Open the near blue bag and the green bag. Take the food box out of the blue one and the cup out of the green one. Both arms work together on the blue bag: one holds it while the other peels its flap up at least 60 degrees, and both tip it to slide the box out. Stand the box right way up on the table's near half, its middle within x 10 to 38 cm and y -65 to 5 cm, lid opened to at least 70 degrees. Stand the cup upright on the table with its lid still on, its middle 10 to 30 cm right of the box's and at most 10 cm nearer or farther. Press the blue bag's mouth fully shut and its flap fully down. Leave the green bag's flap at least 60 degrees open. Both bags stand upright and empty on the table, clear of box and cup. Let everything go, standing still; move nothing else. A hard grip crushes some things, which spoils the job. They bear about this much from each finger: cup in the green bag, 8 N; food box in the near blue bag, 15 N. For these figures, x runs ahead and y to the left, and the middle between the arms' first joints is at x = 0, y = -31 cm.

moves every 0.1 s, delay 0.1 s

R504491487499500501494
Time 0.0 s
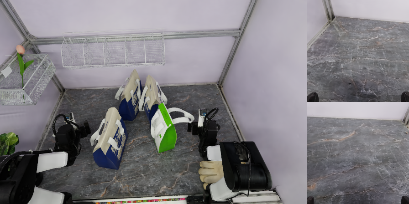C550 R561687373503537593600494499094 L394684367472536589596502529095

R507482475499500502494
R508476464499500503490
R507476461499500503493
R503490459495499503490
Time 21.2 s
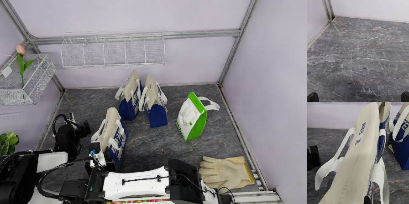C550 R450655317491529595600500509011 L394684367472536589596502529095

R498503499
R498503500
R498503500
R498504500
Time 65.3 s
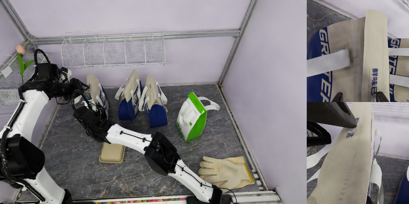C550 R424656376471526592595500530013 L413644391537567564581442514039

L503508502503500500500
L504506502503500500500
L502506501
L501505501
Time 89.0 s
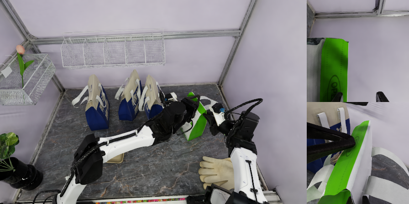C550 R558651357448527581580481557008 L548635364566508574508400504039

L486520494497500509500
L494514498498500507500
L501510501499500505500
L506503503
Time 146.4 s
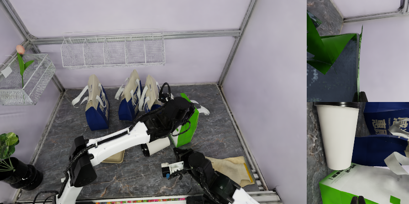C550 R522676324454544577484410542000 L542637360560532573531406515002

L500508500
L500507500
L500507500
L500507500
L500507500
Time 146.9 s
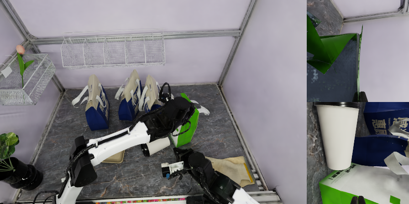C550 R522675324454544577484410542000 L542637360560532573531406515002

L500507500
L499507500
L499507500
L499507500
L499507500
L499507500
L499506500
L498500499499500502521
L497494499499500502521
L498486499500500501537
L498479501501499500523
L497477500500499500512
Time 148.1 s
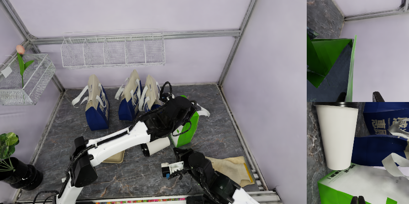C550 R522675324454544577484410542000 L543636359560534572533407516032

L496477501
L492469500
L490462499502499496500
L485454497503499495500
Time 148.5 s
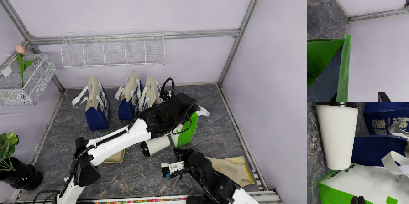C550 R522675324454544577484410542000 L542635359558539571538409518043

L481447495504499493500
L471446488504500492500
L461445481504501492500
L450446476503503492500
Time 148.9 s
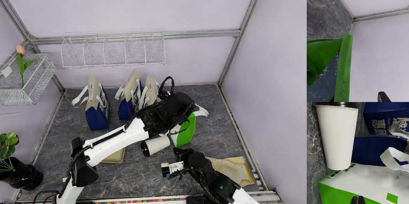C550 R522675324454544577484410542000 L538635356556544570543412521043

L448447475503505491500
L441452476502508492500
L434455478501509493500
R491497500493500495500 L429459478501511494500
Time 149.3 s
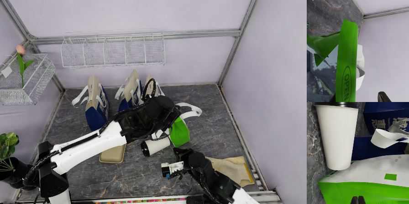C550 R522675324454544577484410542000 L520634347557551564549416524043

R481495499487501491500 L429462477501512495500
R475494500481503487500 L430471477500514496500
R479497500480506486500 L432479478500515497500
R487501500479508485500 L433490481499516498507
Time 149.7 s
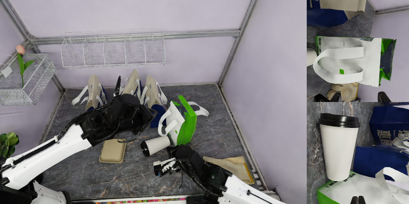C550 R513671324456557569474418551000 L496634341559558555554420526043

R490503498478508484500 L435497482499517499507
R493507498477507483500 L437501484500518499507
R495510497476506481500 L438504484501519499500
R499514497476505482518 L440505483501521499506
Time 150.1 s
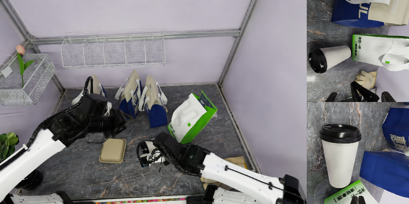C550 R504669327469575559466434567000 L471642338559568543562427529052

R500514498477505483518 L441505483502522500505
R503518500477504483529 L446510484503523500507
R506519502476504483520 L450516484503523501500
R509521504476504483530 L459526487503523501500
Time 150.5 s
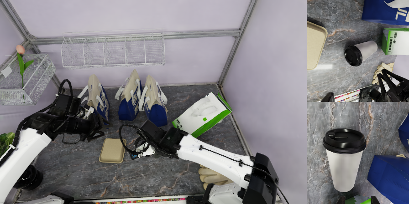C550 R497670331483588545460452578031 L447651335560575529569434529060

R510520504476503483520 L465534492503523502500
R510520504476502483529 L473542498504522503500
R510520503475501482520 L477546503506521503500
R510519502475501482530 L481548509508519504500
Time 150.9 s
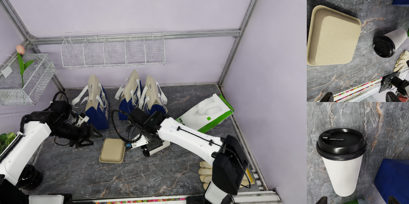C550 R494674338496596529459472587069 L434668331560580509576440525061

R512519501474500482520 L481550514509517504500
R516514493479500485510 L487543518512513504500
R520510485484500489500 L493536520514508503500
R522505479487499491500 L499528521515505501500
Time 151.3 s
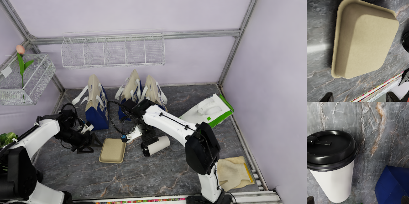C550 R491679344506599515458489590094 L430687329558581495581443517061

R519502482490499493500 L502525523515502501500
R516502485491500494500 L502515523514501500500
R515502487492500495500 L501504522514500500500
R513502489493500495500 L501494521514500500500
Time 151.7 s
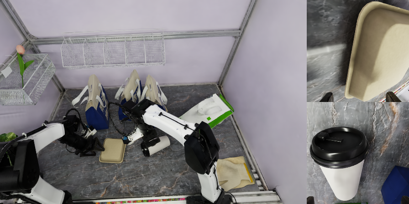C550 R493679342510599511457495590094 L429697330557582495581444514061

R510501492495500496500 L501492519512500500500
R506501494497500497500 L502491516511500500500
R503501497 L502491515510500500500
R501501499 L501491513509500500500
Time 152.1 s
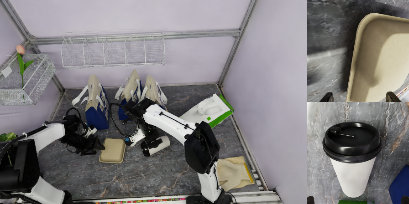C550 R496679340513599506457500590094 L429697332557582498582443511061

L501492509507500500500
L500493506504500500500
L500496503
hold
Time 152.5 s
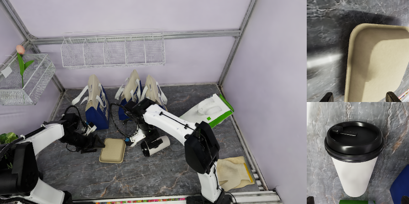C550 R496679339514599506457501590094 L429695334557582503582443508061

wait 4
L500499502
hold
hold
hold
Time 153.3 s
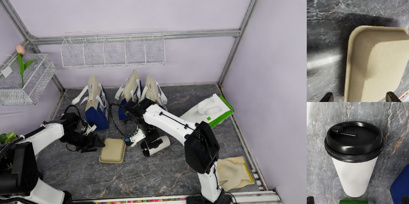C550 R496679339514599505457501590094 L429695335557582504582443507061

hold
R503515499
R506529498
R507529497
R504524501
R500519506504501504500
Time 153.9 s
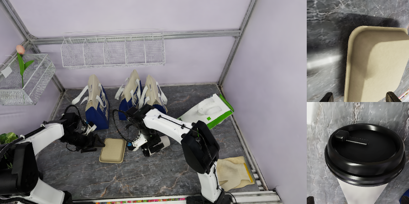C550 R498688338517599503457504590094 L429695335557582504582443507061

R501515505503501503500
R501512505503501503500
R500510505503500503500
R502511503
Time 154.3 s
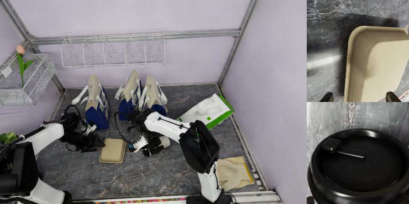C550 R498694338515599504458503591094 L429695335557582504582443507061

R503509502
R502507503501500501495
R502507503501500501495
R503508502500500501495
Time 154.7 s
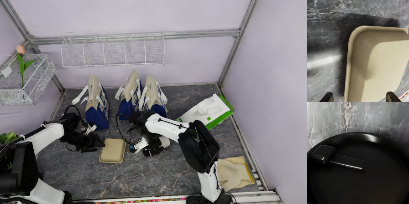C550 R499697339514599505458501591092 L429695335557582504582443507061

R504510500500500500495
R504510500499499500495
R503508499499499500495
R503505499499499500495
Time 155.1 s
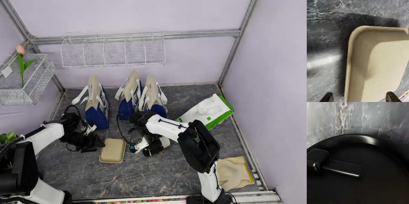C550 R499699339513599506458500591084 L429695335557582504582443507061

R503504499499500500495
R503503499499500500495
R503503498499500499495
R503503498
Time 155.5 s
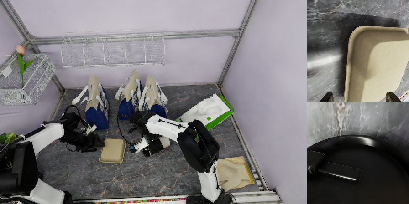C550 R499700340513599507458499591078 L429695335557582504582443507061

R503502498
R503501498
R502501499
hold
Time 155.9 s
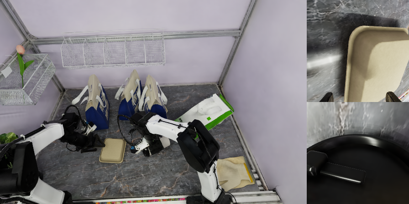C550 R499700339513599506458500591075 L429695335557582504582443507061

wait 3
R500499500500500500495
R500499500500500500495
R500499500500500500495
hold
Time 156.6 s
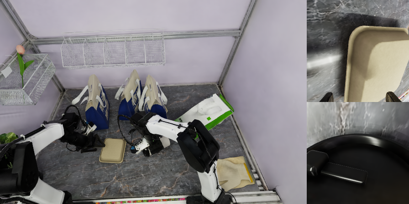C550 R499701339514599506458500591071 L429695335557582504582443507061

hold
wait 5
R500482500
R500465500
R499453501
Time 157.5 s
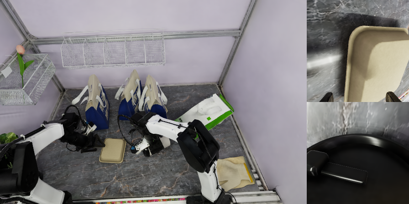C550 R500699339515599505458502591070 L429695335557582504582443507061

R499447501
R502455499503505507500
R504462499505509512500
R504470500507513516500
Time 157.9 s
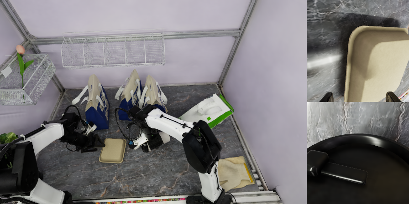C550 R499688340512599505459500591070 L429695335557582504582443507061

R501477501508515518500
R496483503509516520500
R492484506510517521500
R491483508511517523500
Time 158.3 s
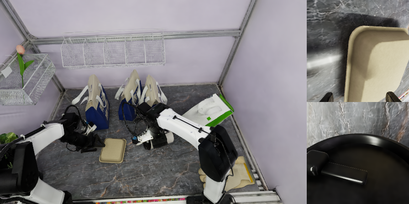C550 R503682339501600509472492596070 L429695335557582504582443507061

R490481510512517523500
R489480511512518524500
R488480512512518524500
R488481513512518524500
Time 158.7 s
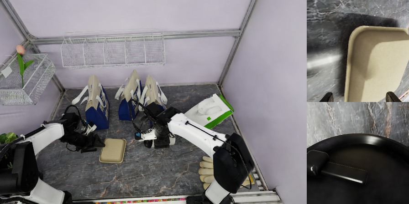C550 R504680339486598516490483598070 L429695335557582504582443507061

R489482513512517524500
R488481514513517525500
R488481514513517525500
R487480515514518526500
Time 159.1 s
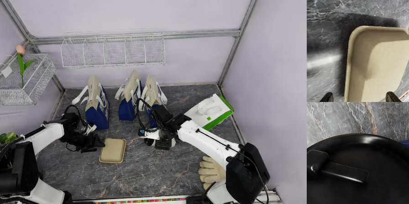C550 R505679339476594524507477597070 L429695335557582504582443507061

R487479516514518526500
R488479517514518526500
R488478518515518526500
R488478518515518526500
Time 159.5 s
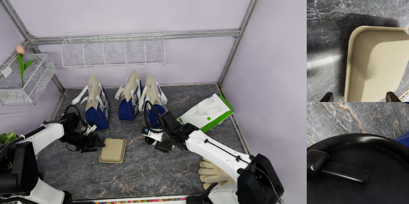C550 R505680339464586537529473592070 L429695335557582504582443507061

R488478518515518526500
R489476519516518527500
R490475519517519527500
R490474520518519526500
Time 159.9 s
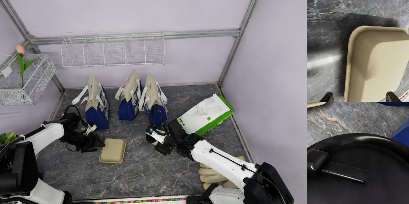C550 R505682339457577547548475584070 L429695335557582504582443507061

R489471520518519526500
R489470519518519527500
R491468518518519528500
R493467518519520528500
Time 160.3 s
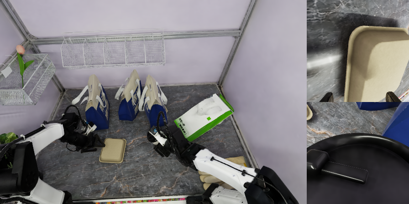C550 R505683340455568558562477575070 L429695335557582504582443507061

R493466518519520528500
R494464518519520529500
R495465517519520529500
R496468516518520529500
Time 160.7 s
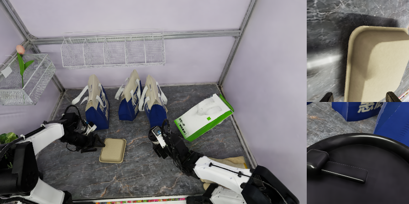C550 R505684342456553572578483560070 L429695335557582504582443507061

R497469515518521529500
R498470514516517525500
R498470513515512522500
R499470511513509518500
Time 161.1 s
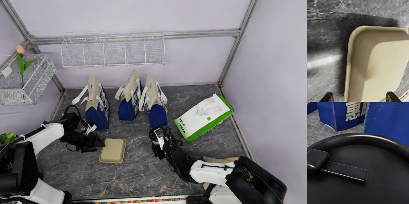C550 R505686343460542581588491547070 L429695335557582504582443507061

R498474508512506515500
R497478506510505513500
R497482505509503512500
R497483504508503511500
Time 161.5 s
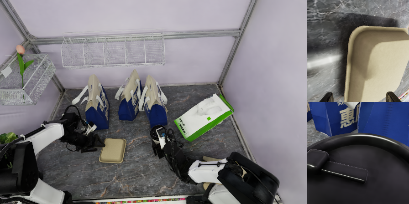C550 R505686345462537585590494543070 L429695335557582504582443507061

R497480504508503511500
R497477504508503510500
R497476504508502510500
R497478503508502509500
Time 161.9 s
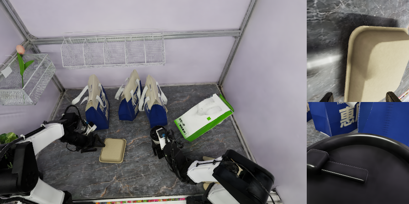C550 R505687345462536585590494543070 L429695335557582504582443507061

R497478503508502509500
R497479503507502509500
R497481503506502508500
R498483502505502507500
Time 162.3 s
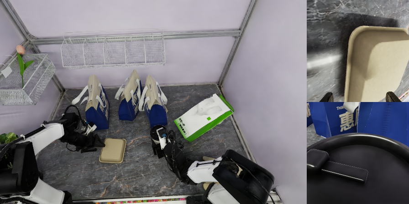C550 R505685345461533586591496542070 L429695335557582504582443507061

R498487502504501505500
R499490501503501504500
R500494501
R500497500
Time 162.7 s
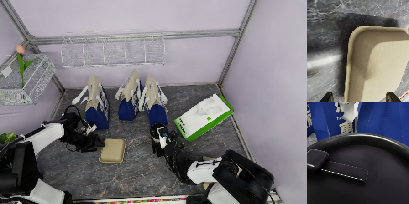C550 R504682346461528588591499541070 L429695335557582504582443507061

hold
hold
hold
hold
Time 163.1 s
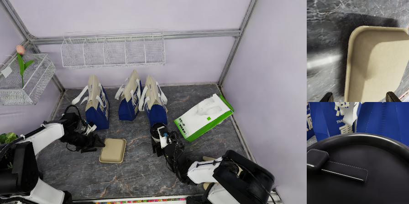C550 R504681346461527588591500541070 L429695335557582504582443507061

hold
R500507499
R500512499
R500516500
R499515501
R499510501
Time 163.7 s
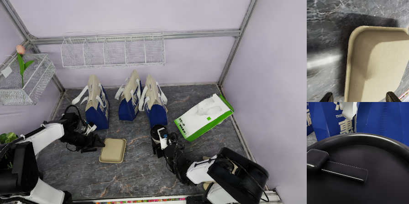C550 R505685345461528588591499541070 L429695335557582504582443507061

R498507502
R499507501
R499508501
R499507501
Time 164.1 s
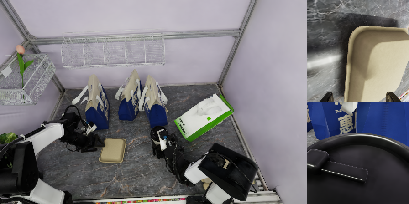C550 R504687346461528588591499541070 L429695335557582504582443507061

R499505501
R500504501
R500503500
R500504500
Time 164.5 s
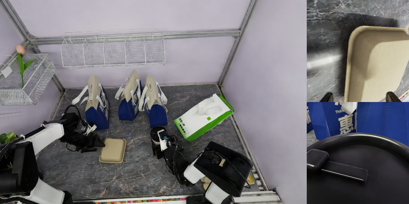C550 R504688346461527588591500541070 L429695335557582504582443507061

R500505500
R500506500
R500505500
R500503500
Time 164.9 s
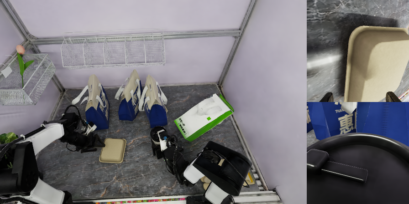C550 R504688346461527588591500541070 L429695335557582504582443507061

R501503500
R500503500
R500503500
R501503500
R501503500
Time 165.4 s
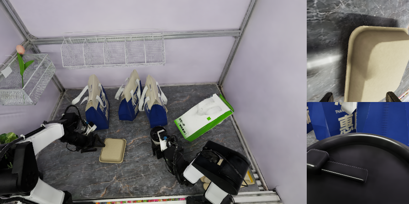C550 R504688346461526588591500541070 L429695335557582504582443507061

R500503500
R500503500
R501503500
R501503500
R500503499499499499525
R500502499499499499525
R499500499500499499514
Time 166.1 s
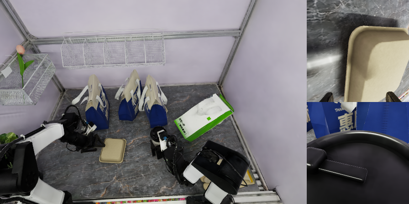C550 R504689346461528588591499541087 L429695335557582504582443507061

R499497500
R499496500
R499495500
R501493495499500500500
R504491489496500499500
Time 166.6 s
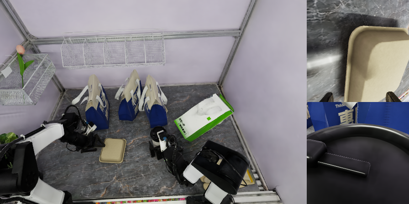C550 R504690345461529587591499541094 L429695335557582504582443507061

R507490485493500498500
R508495482490500496500
R510503480486501492500
R511506480484501490500
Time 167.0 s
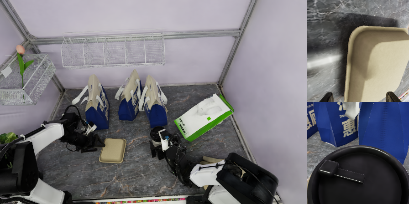C550 R505683342459530586590502543094 L429695335557582504582443507061

R511503482483502490500
R512499483483503490500
R513498483483503489500
R514496483483502489500
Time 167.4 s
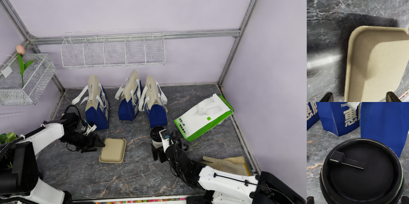C550 R507680337460541582590502543094 L429695335557582504582443507061

R515494483484502490500
R515492483484502491500
R515487485485501492500
R515481487486501493500
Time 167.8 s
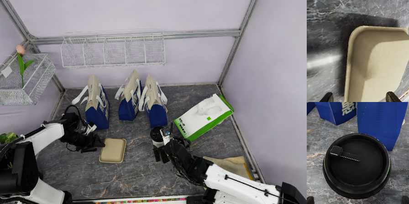C550 R510676333465555576591500542094 L429695335557582504582443507061

R515477489487500493500
R517476490488501494500
R514485492491501495500
R510495493494500496500
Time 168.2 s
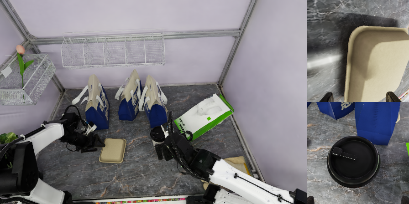C550 R513667331468565569591500542094 L429695335557582504582443507061

R507501494496500497500
R504498497
R503495500
R502493501
